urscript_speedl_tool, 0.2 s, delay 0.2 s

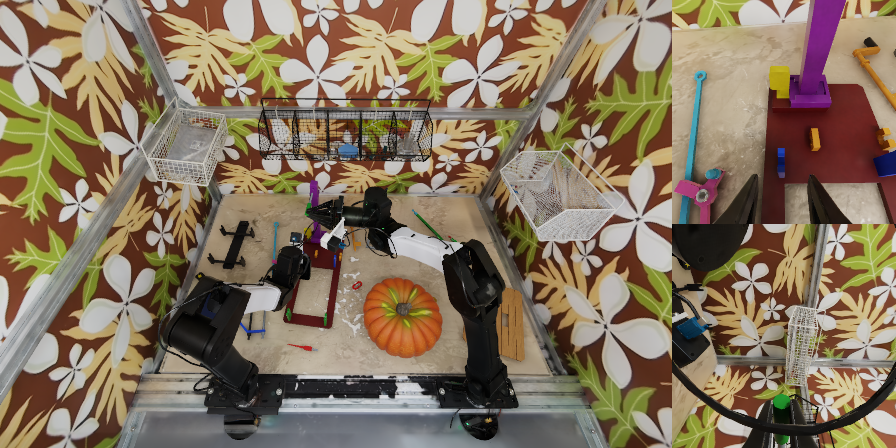R -69 596 520, -99 -1 12, 1 -100 -2, 12. L -118 803 502, 12 56 82, 99 -1 -14, 35. Camera 881, 0 78 63, 100 0 0

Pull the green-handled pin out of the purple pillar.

speedl(in_tool([-0.003, -0.014, -0.019, 0.13, -0.19, 0.21]), a=5) # right
rq_move(255) # right
speedl(in_tool([-0.040, -0.007, 0.101, 0.04, -0.02, -0.02]), a=5) # left
rq_move(178) # left
